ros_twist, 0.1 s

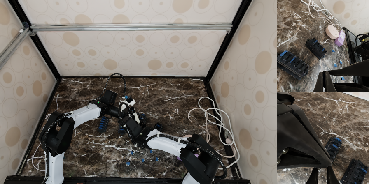R 320 -63 113, 73 6 -68, 20 -97 14, 16. L 340 -55 122, -18 -89 -43, -83 -10 56, 4. Camera -100 -74 929, 62 -1 -79, -2 -100 -1

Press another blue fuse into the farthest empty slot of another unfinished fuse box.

right_twist: {linear: {x: 0.007, y: 0.010, z: 0.019}, angular: {x: 0.01, y: -0.08, z: 0.00}}
right_gripper: {position: 0.056}
left_twist: {linear: {x: 0.019, y: -0.001, z: 0.012}, angular: {x: -0.02, y: -0.08, z: 0.03}}
left_gripper: {position: 0.000}
